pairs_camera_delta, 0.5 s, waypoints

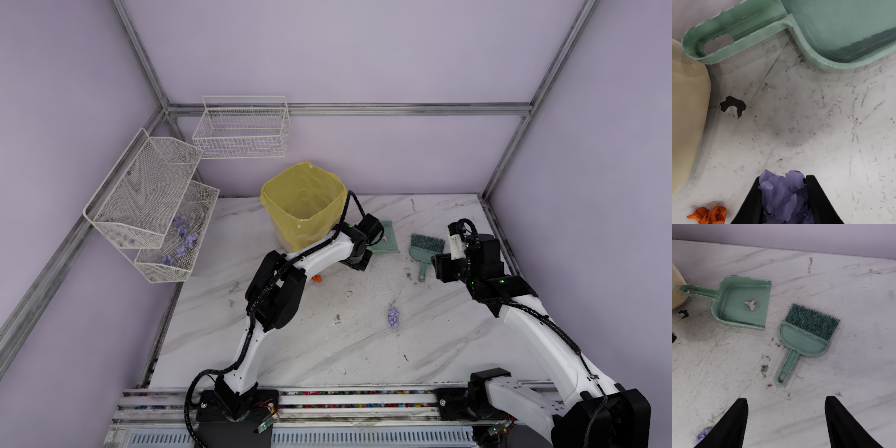R 301 96 843, -14 -16 98, 98 -14 12, 55. L 53 117 987, 2 30 95, 90 41 -14, 25. Camera 904, 0 -63 -78

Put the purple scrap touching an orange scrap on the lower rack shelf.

R: position x=-39 y=+5 z=+13 rotation rx=+1.5 ry=-4.1 rz=-3.5 grip=+1 | L: position x=-68 y=+15 z=-68 rotation rx=-1.2 ry=-4.6 rz=+15.2 grip=-22
